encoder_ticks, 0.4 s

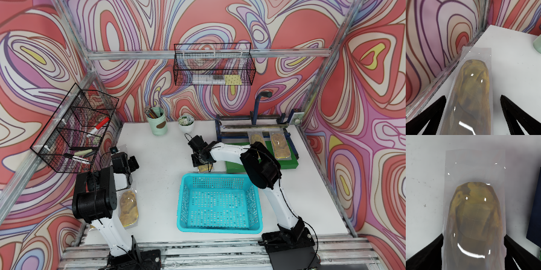R joints 39 130 93 -29 14 27, 431 -14 15, 48 5 -88, 13 -99 1, 73. L joints 7 106 43 29 -13 -8, 441 399 48, 76 33 -57, 39 -92 -1, 92. Camera -142 52 880, 65 -8 -75, -13 -99 -1
2494,3522,3106,1717,2210,2361,73,2129,3255,2533,2376,1902,1957,92

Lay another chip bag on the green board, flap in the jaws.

2445,3384,3055,1636,2208,2364,32,2129,3255,2533,2376,1902,1957,92
